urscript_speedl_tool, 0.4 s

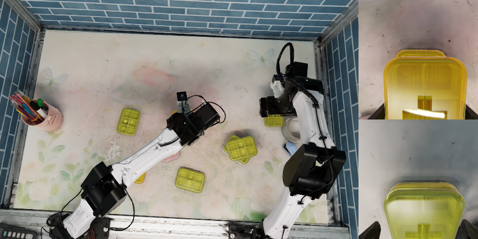R 352 920 245, 0 100 -3, 100 0 3, 88. L 19 887 191, -4 94 33, 99 0 13, 70. Camera 948, 0 97 23, 100 0 0

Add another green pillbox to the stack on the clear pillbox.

speedl(in_tool([0.000, 0.001, 0.020, 0.00, 0.00, 0.00]), a=5) # right
rq_move(43) # right
speedl(in_tool([-0.004, 0.001, 0.010, -0.02, 0.00, 0.00]), a=5) # left
rq_move(71) # left
